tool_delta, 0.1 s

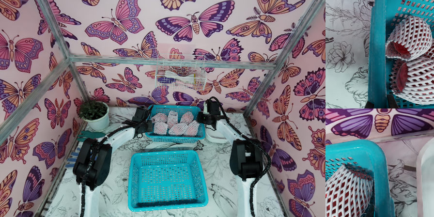R 261 778 651, -17 71 68, 96 26 -4, 14. L -73 771 569, 21 76 61, 97 -25 -2, 14. Camera 870, 2 73 68, 100 -3 0

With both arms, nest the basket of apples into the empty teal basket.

R524490464499499499486 L522513460500500500486
